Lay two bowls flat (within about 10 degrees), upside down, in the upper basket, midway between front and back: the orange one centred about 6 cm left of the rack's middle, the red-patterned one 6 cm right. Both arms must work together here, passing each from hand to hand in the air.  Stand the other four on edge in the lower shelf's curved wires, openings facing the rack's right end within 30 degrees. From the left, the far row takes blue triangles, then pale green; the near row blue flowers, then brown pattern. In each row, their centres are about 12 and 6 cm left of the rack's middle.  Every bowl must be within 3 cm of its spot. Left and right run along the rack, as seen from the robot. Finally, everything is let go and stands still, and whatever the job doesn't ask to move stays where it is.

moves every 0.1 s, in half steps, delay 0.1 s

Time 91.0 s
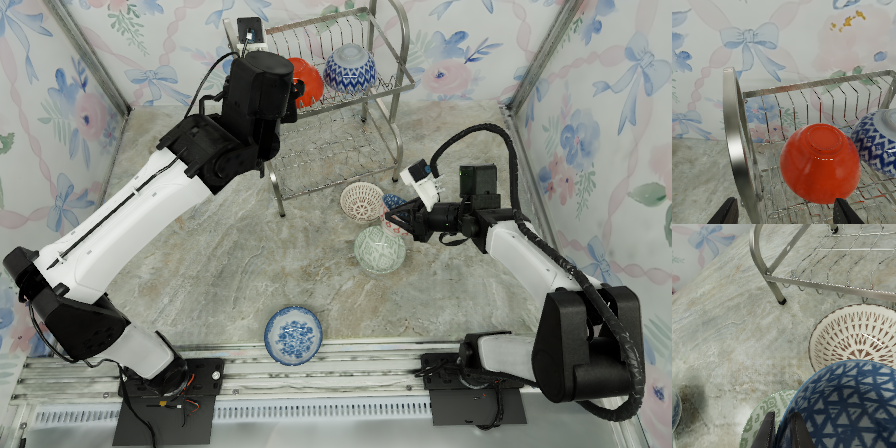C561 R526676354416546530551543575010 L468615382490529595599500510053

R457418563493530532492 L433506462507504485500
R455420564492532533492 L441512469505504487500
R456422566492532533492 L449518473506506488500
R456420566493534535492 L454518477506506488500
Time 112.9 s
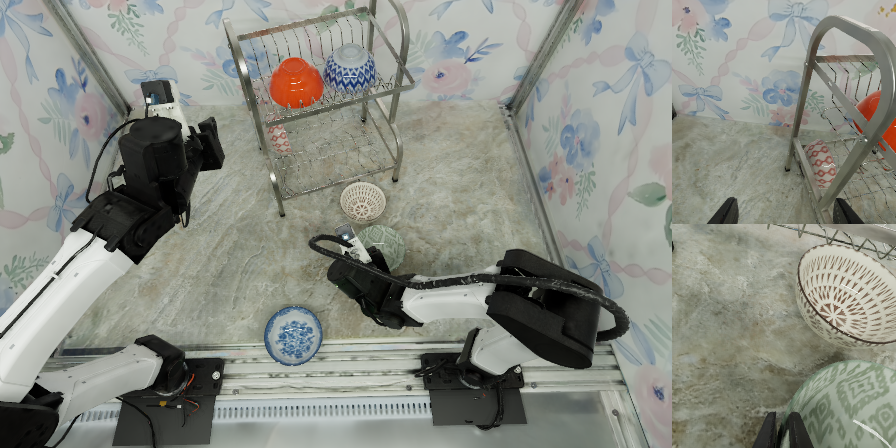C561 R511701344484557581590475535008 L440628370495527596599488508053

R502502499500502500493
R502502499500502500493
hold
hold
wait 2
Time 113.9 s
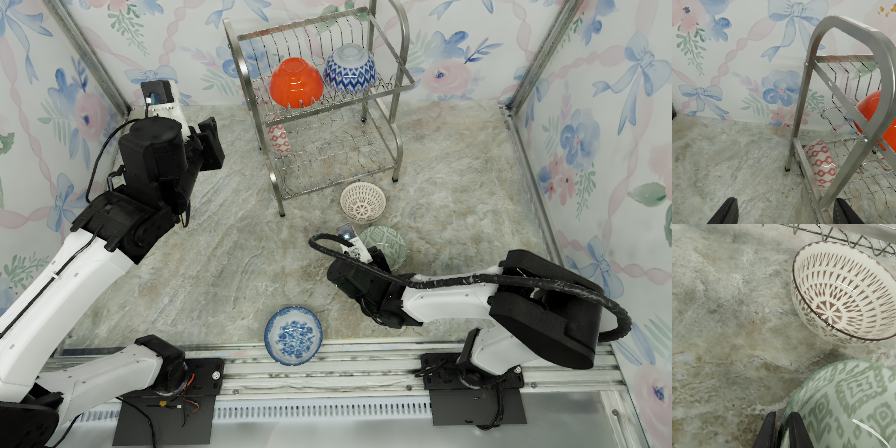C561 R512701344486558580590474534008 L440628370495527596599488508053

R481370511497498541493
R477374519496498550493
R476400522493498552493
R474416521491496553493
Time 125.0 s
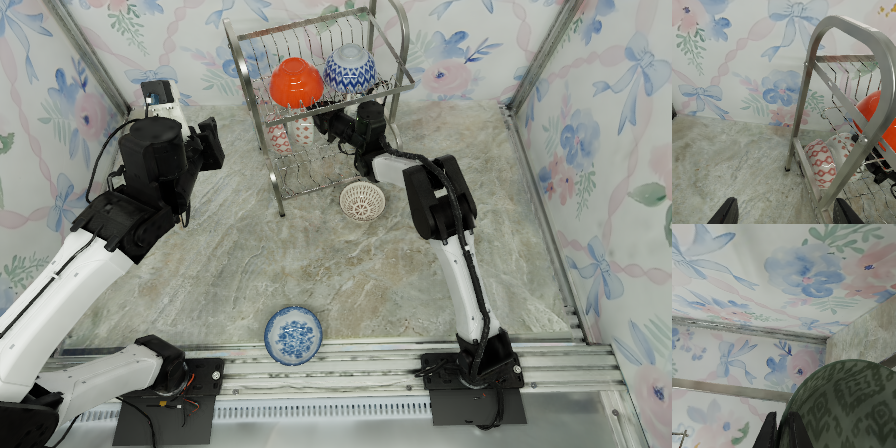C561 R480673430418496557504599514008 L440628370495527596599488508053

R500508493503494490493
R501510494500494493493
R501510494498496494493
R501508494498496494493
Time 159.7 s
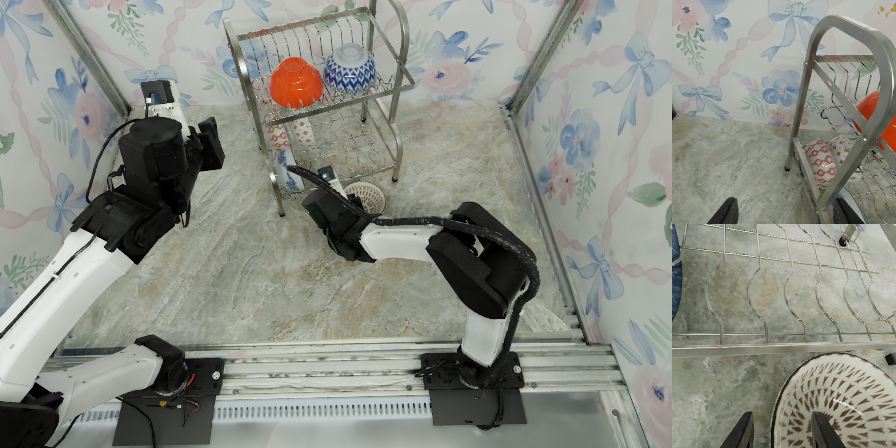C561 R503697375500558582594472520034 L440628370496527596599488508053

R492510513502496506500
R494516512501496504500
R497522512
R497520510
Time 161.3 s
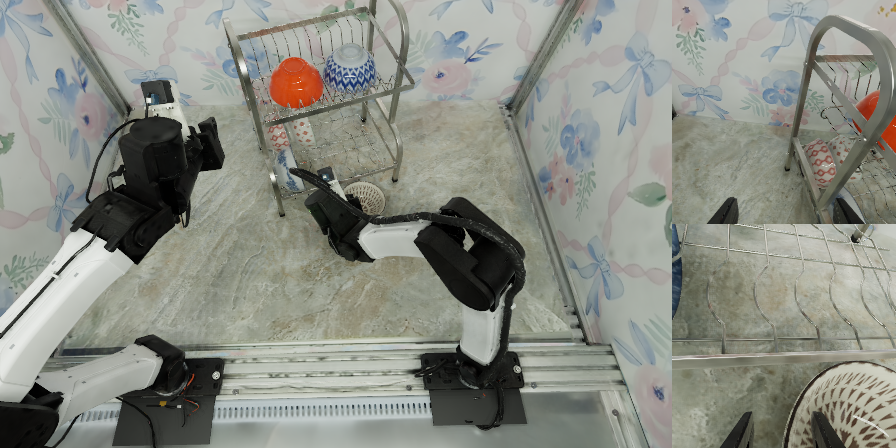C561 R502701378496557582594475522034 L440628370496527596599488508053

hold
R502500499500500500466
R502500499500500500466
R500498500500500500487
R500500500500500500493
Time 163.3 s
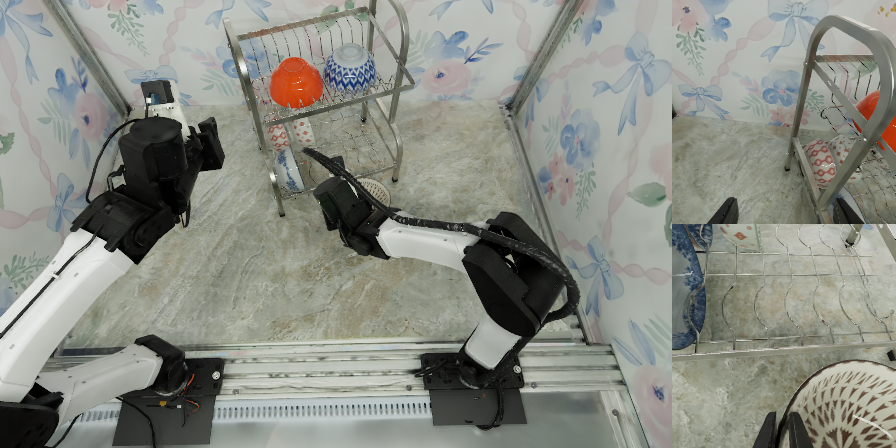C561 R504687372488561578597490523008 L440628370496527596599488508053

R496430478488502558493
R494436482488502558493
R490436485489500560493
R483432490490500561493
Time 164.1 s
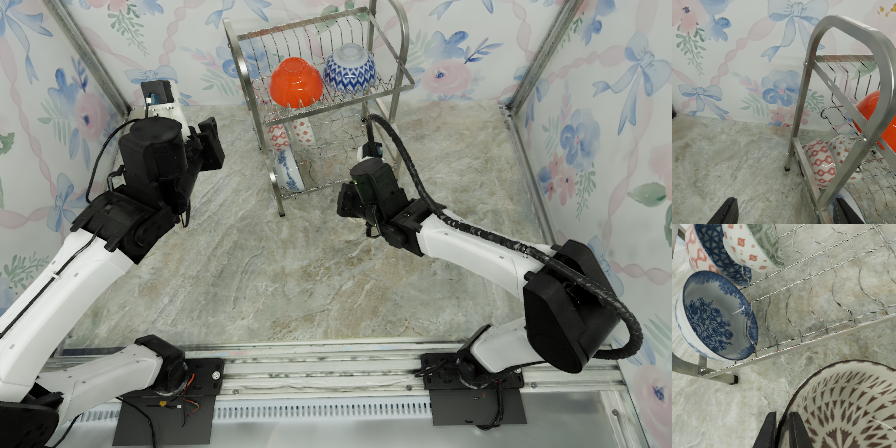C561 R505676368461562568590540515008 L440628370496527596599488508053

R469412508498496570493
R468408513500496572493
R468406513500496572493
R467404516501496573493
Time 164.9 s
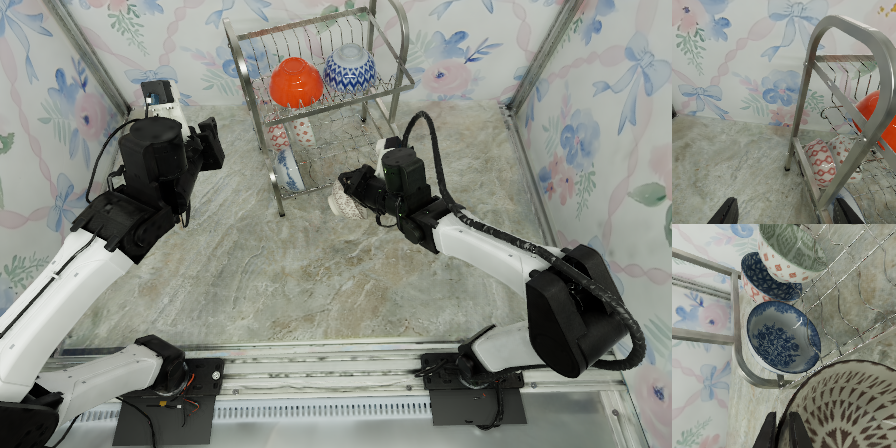C561 R503668372435543563556583502008 L440628370496527596599488508053

R469428522503494562493
R472430520505492555493
R475426520507494551493
R480426520509494550493
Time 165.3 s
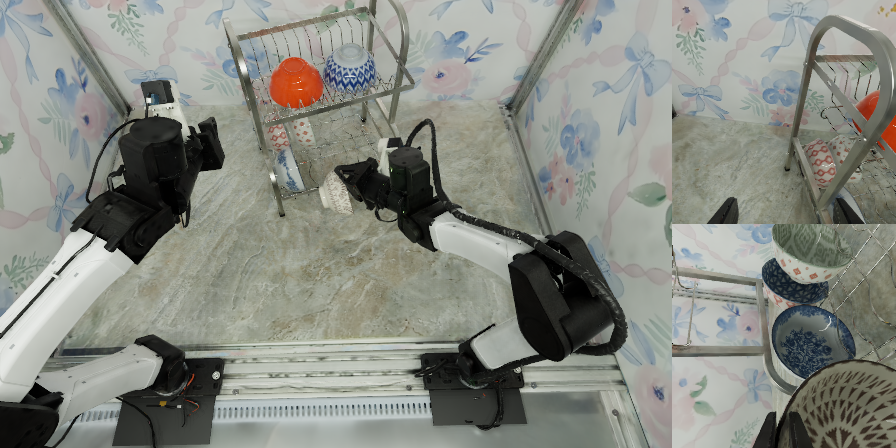C561 R501667375427531561536593495008 L440628370496527596599488508053

R481430518509494547493
R483434514510494542493
R486438508513494532493
R487438502515494524493
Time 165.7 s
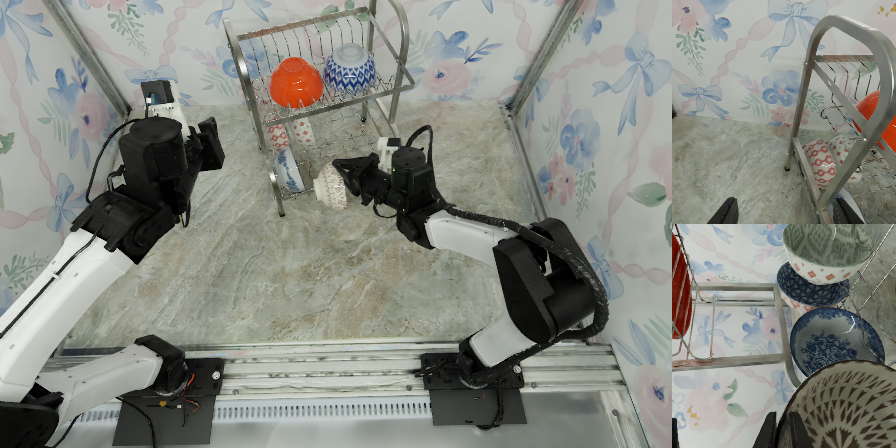C561 R499666378424522561521597492008 L440628370496527596599488508053

R490440500516496518493
R491444501516496516493
R493448500515496514493
R493450500514496512493
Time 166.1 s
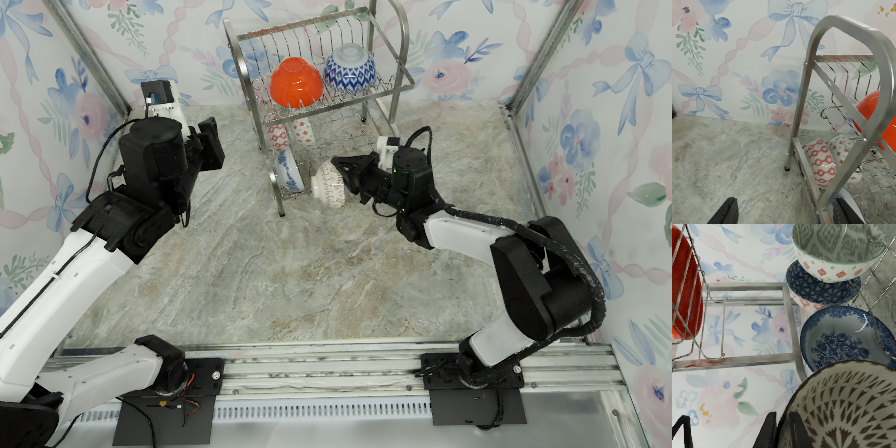C561 R499664378423518561517598492008 L440628370496527596599488508053

R493456500513496511493
R496462501511498509493
R497468502509500506493
R500476503507500503493
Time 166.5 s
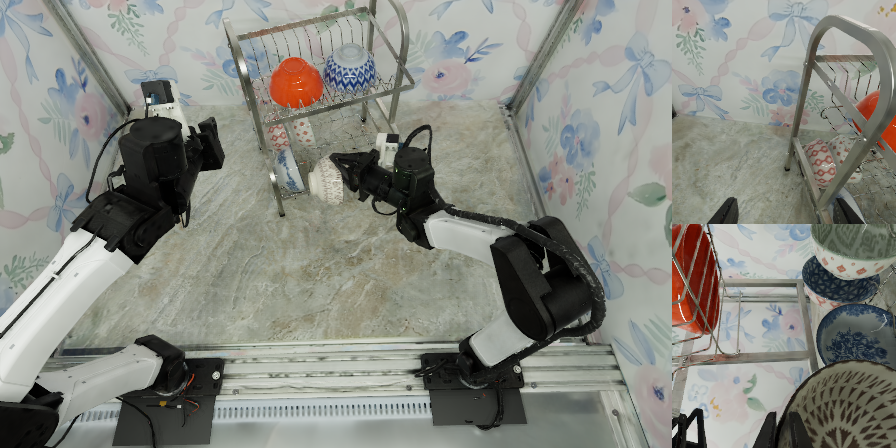C561 R498660378421513560513599496008 L440628370496527596599488508053

R500484503
R498486501
R500488503
R500492500
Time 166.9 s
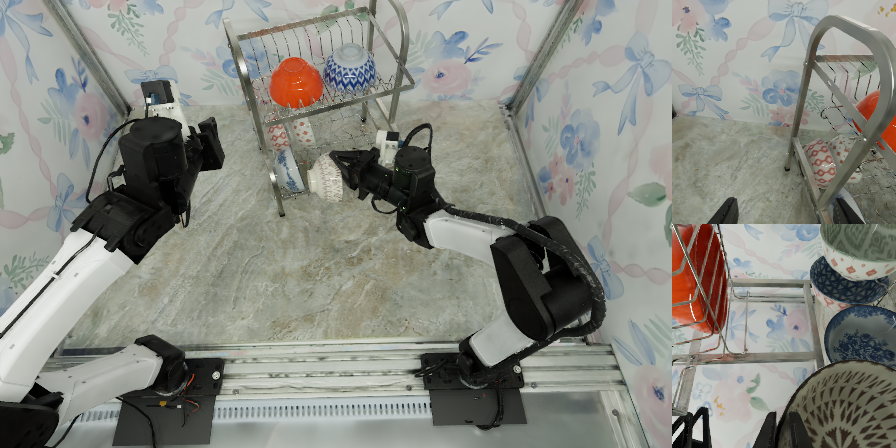C561 R498659379421511560512599498008 L440628370496527596599488508053

R500496500
hold
hold
R490496527502498503493
R481494556505496507493
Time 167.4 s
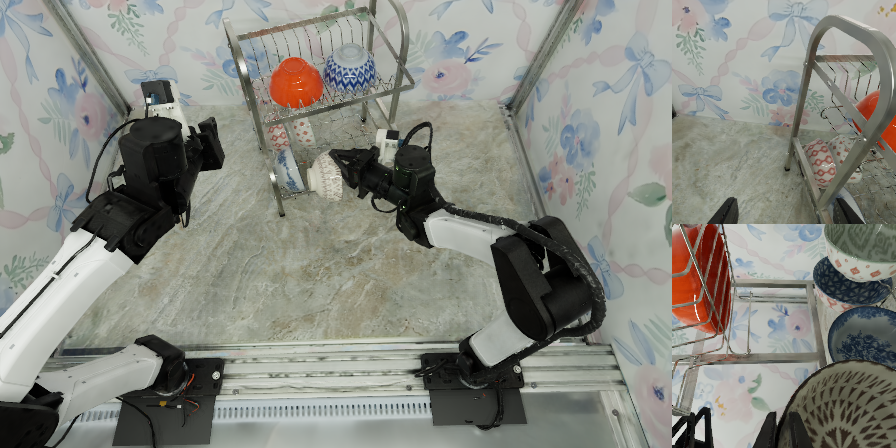C561 R498658379421510560511599498008 L440628370496527596599488508053

R472498581504494509493
R480516561499496506493
R484536556501494509493
R485542555504492512493
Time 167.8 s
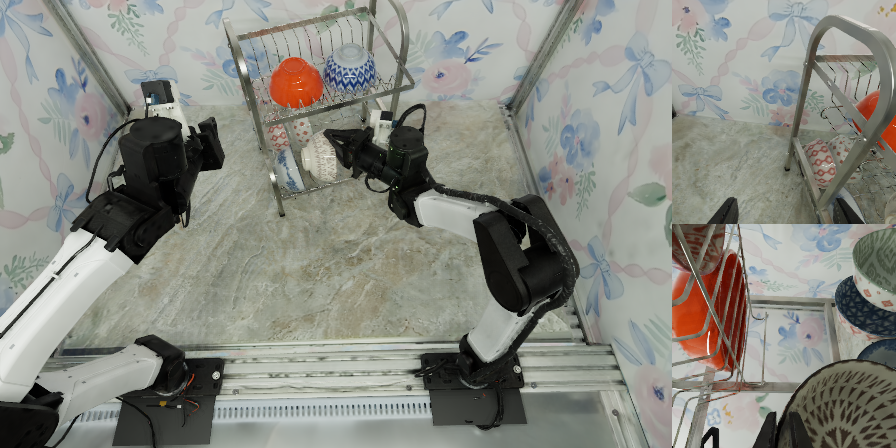C561 R495655389420505560508600503008 L440628370496527596599488508053

R483540566509492516494
R490548554505494514493
R493544535503492510493
R494536519501490509494
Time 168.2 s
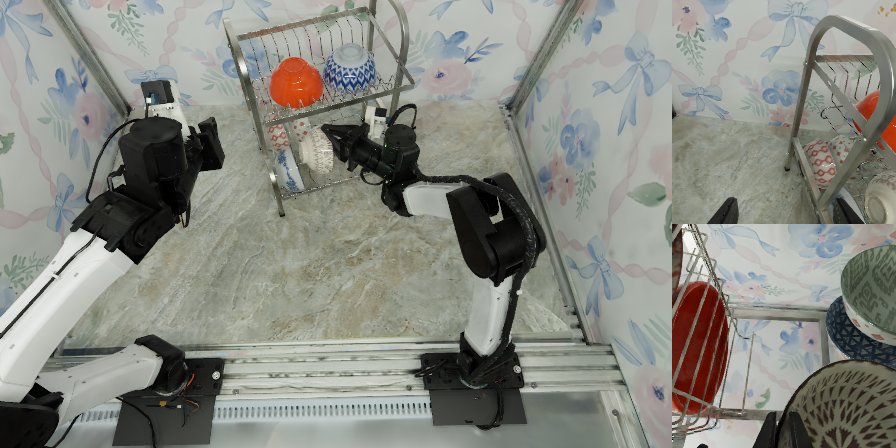C561 R493662399418499558503600506008 L440628370496527596599488508053

R493534515500490507493
R497536512496492505493
R495540511495494503493
R497542510494496502493
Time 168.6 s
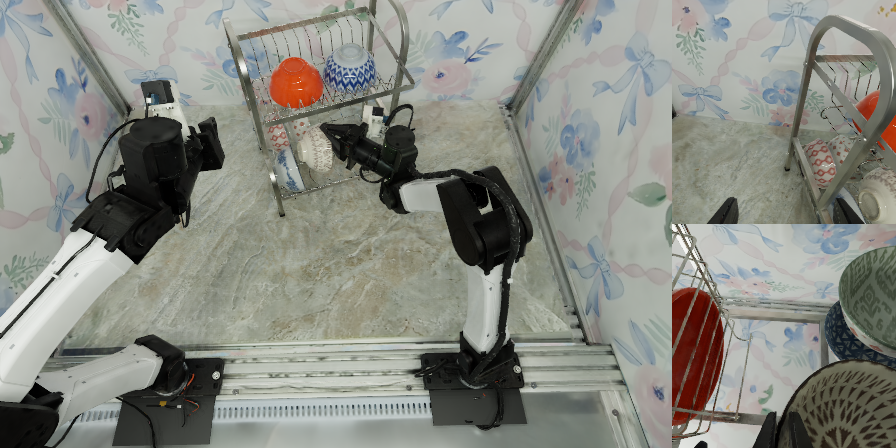C561 R492663401416495554499600508008 L440628370496527596599488508053

R499540508494498502493
R496540505494498502494
R492540503494500502493
R491538501493500500494
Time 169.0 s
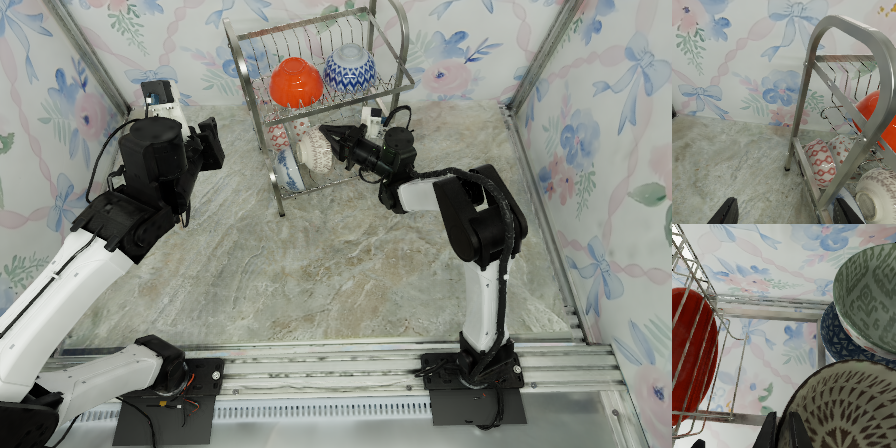C561 R491665402415494553498600508008 L440628370496527596599488508053

R490536500493500500494
R494534502493500500494
R494534502493500500494
R494534502493500500494
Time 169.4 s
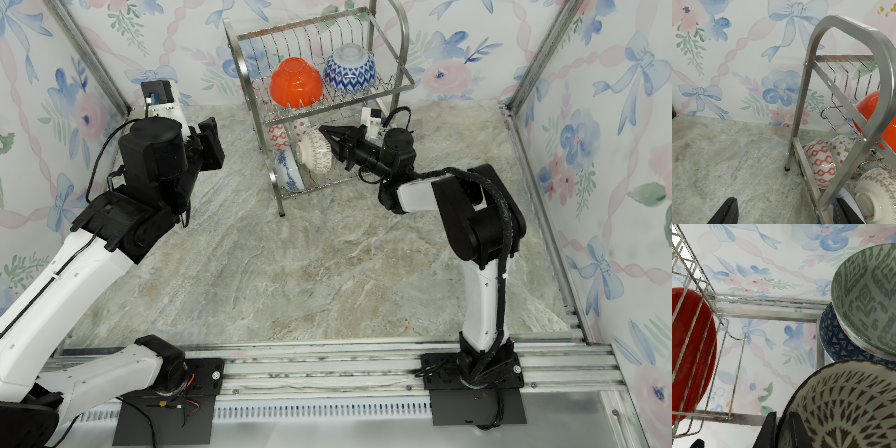C561 R491665402415494553498600508008 L440628370496527596599488508053

R494536502493500500494
R494536502492500499494
R496532501492500499494
R497520500
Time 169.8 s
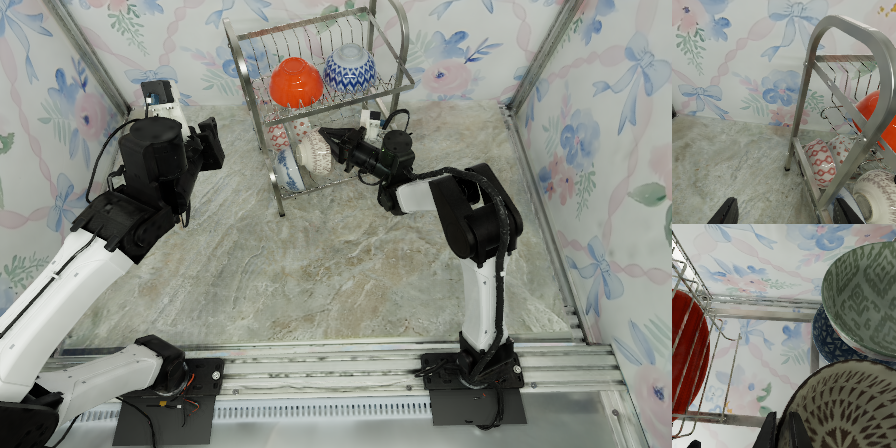C561 R491668402415495553498600507008 L440628370496527596599488508053

R499508498
R500506500
R501506502
R503506500
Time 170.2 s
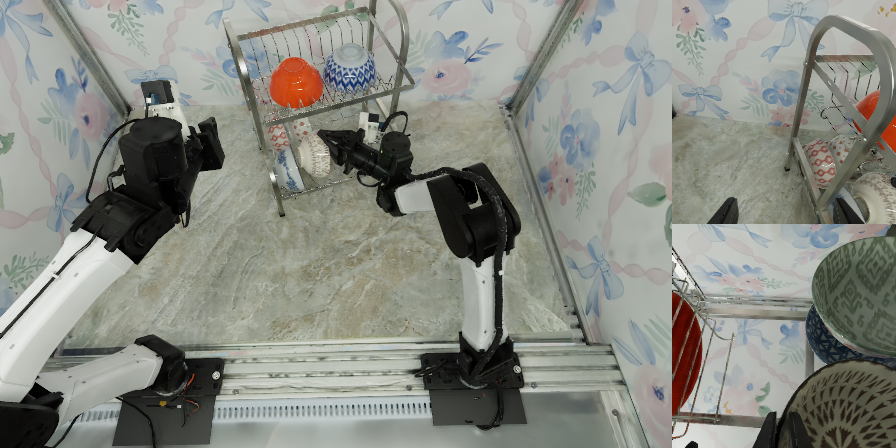C561 R490669402415495553498600506008 L440628370496527596599488508053

R502504499
R502506499
R502506499
R502506499
R502504499
R502506499
R502504499
R500510500
R500514500496500498494
R497520502494498495494
R497524502491498494494
R495522503491498494494
R495522503493496493494
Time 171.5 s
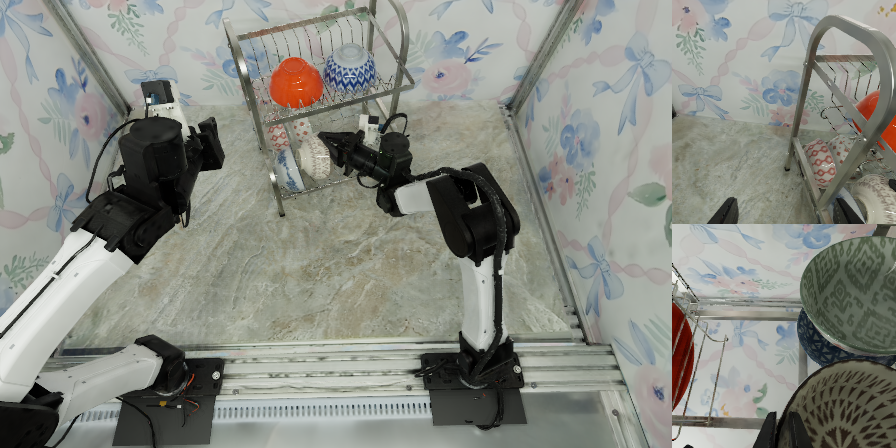C561 R490672402415498553499600503008 L440628370496527596599488508053

R493520505493496493494
R493518505493496493494
R493510505495496493494
R493502505
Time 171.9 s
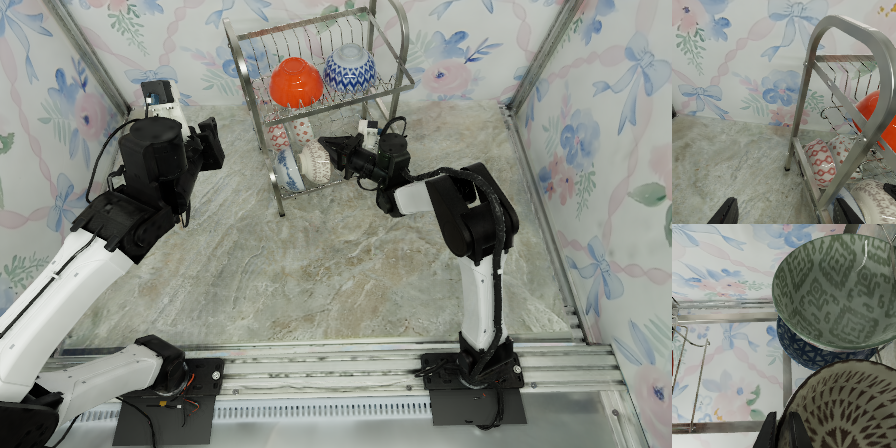C561 R490676402415503553502600497008 L440628370496527596599488508053

R493496505
R495496503504496495494
R495496503506496491494
R496496505506496488494
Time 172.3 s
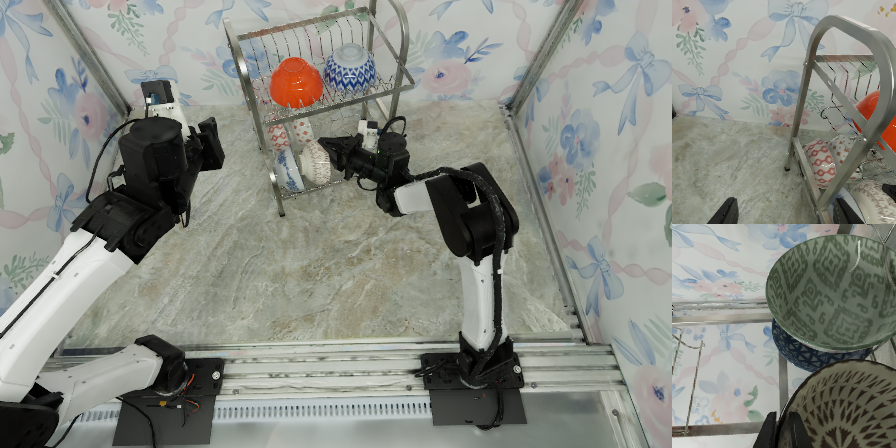C561 R490676403415505553503600496008 L440628370496527596599488508053

R497498502507498485494
R498498501505498489494
R499498498501498492494
R499496498500498493494
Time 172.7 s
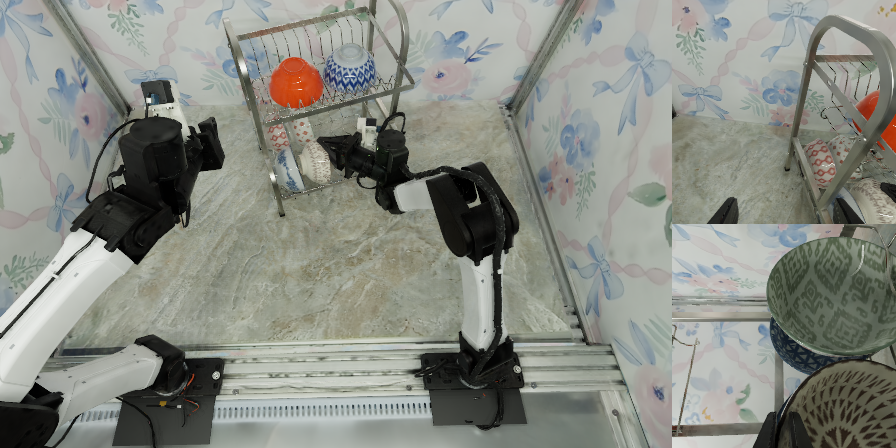C561 R490676403415506552507600500008 L440628370496527596599488508053

R499498498498498494494
hold
hold
R500496497
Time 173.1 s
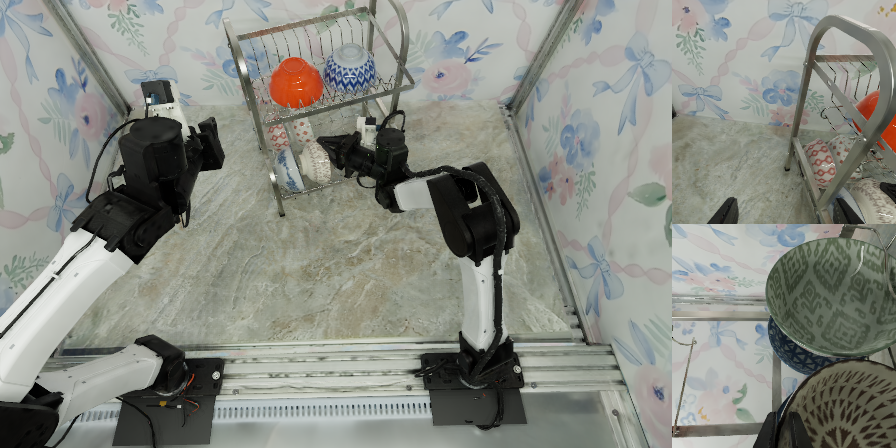C561 R490677403415508552509600500008 L440628370496527596599488508053

R500496497
R500496500
R500494500
R500494500
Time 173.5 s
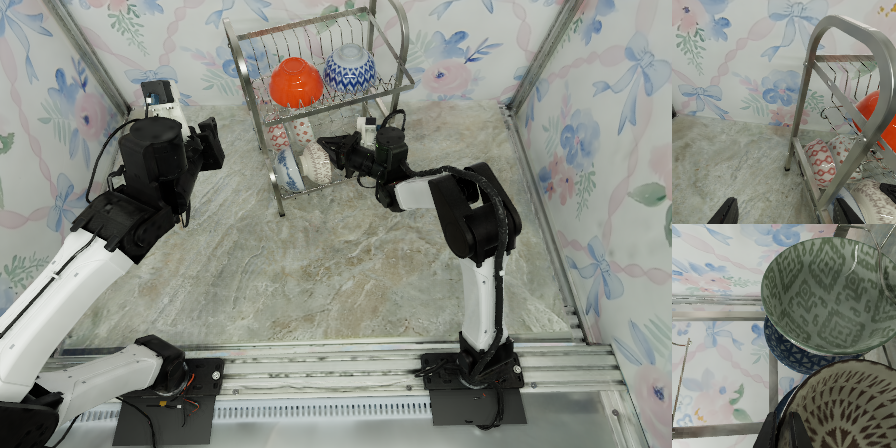C561 R490677403415510552511599499008 L440628370496527596599488508053

R500494500
R500494500
R500494500501500502528
R500494500501500502528
R500494500501500502520
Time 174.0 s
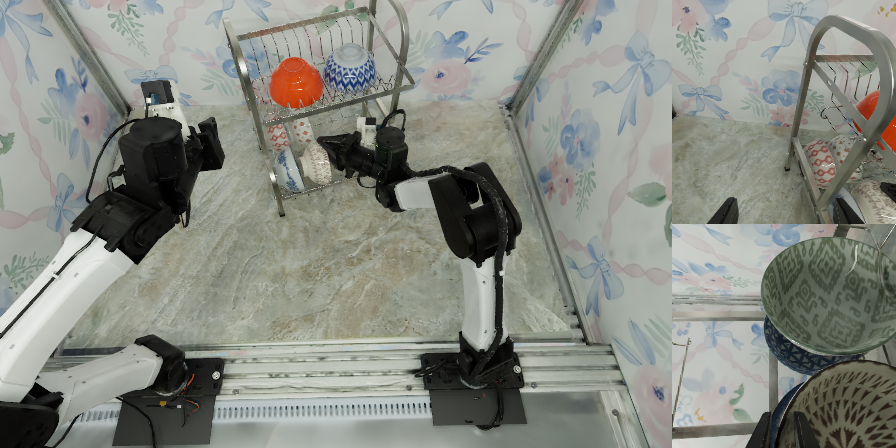C561 R490677403415510552511599499024 L440628370496527596599488508053

R500494500
R500494500
R500494500
hold
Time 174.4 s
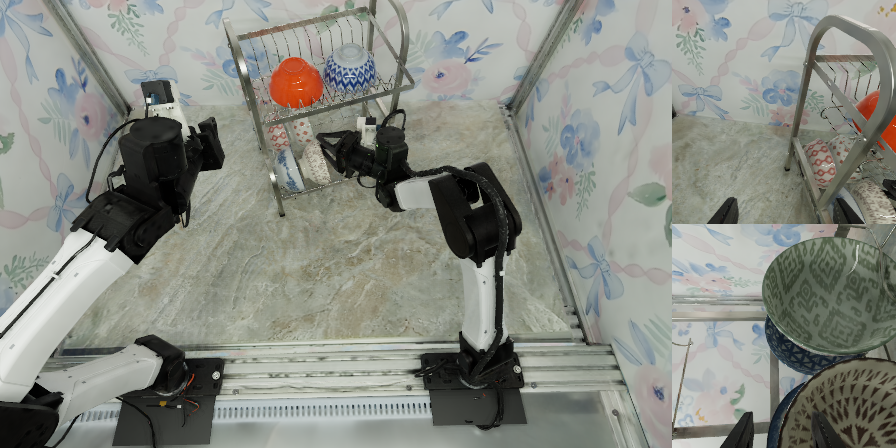C561 R490677403415510552511599498034 L440628370496527596599488508053

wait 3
R510492500501504494500
R519484499500508490500
R527474490501512484500
R533478481500514480500
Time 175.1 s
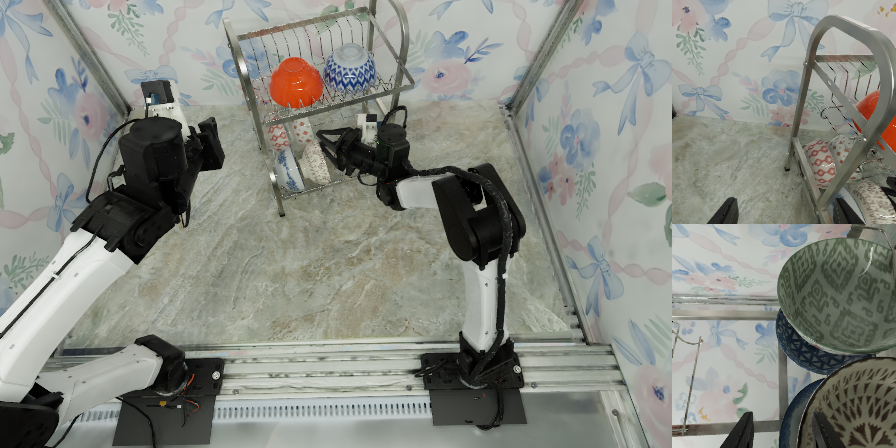C561 R490672403415509552511599500034 L440628370496527596599488508053

R534488466496514478500
R535502453492514479500
R531518436490512483500
R525526425488510487500
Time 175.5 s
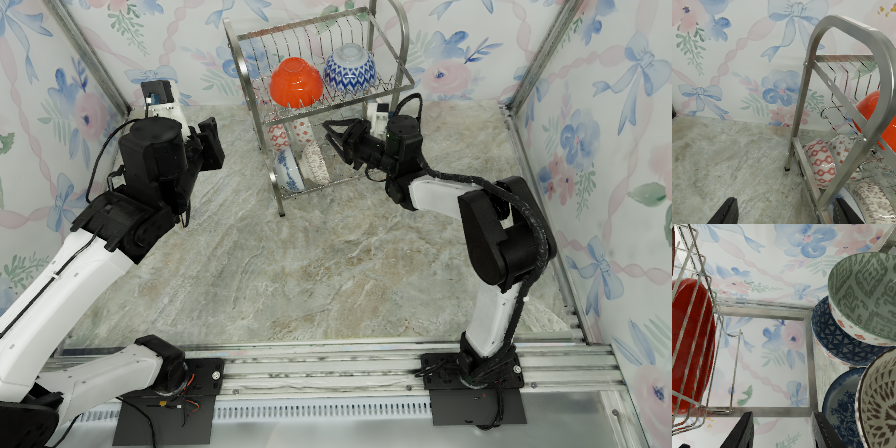C561 R495661397419510557515599505034 L440628370496527596599488508053

R518532426487508489500
R513536449487506489500
R512532462488506494500
R511534467486506498500
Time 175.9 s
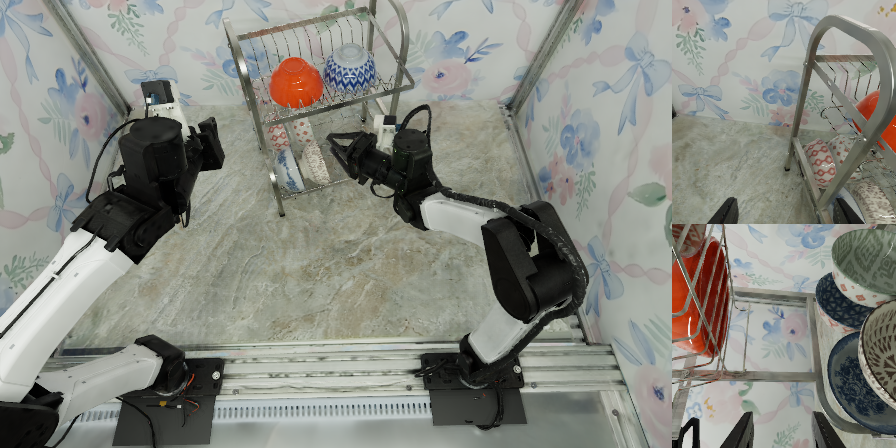C561 R497658386420511559517599504034 L440628370496527596599488508053

R510538463486504500500
R507532465487504502500
R507524473490504503500
R506520478492504503500
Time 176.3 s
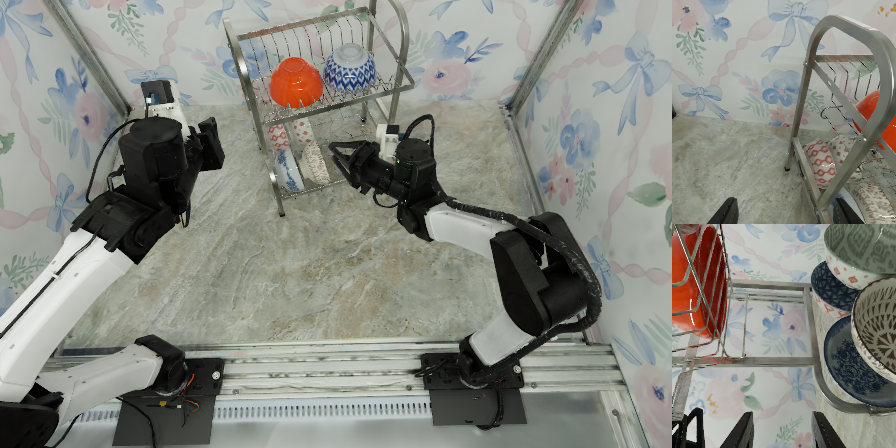C561 R498659380420512559515599500034 L440628370496527596599488508053

R506518481494504502500
R506520484493504500500
R504522482493504500500
R506522484493504500500
